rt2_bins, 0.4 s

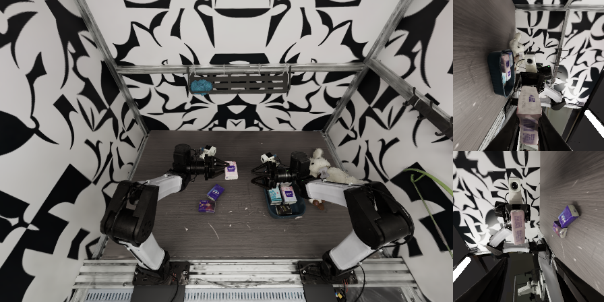R 313 -48 178, 2 99 -11, -6 -10 -99, 63. L 348 66 195, 7 -99 -9, 6 -8 99, 20. Camera -54 65 801, 63 0 -78, 0 -100 0

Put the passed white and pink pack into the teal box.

0 126 134 129 139 129 128 71 125 122 129 119 124 124 230
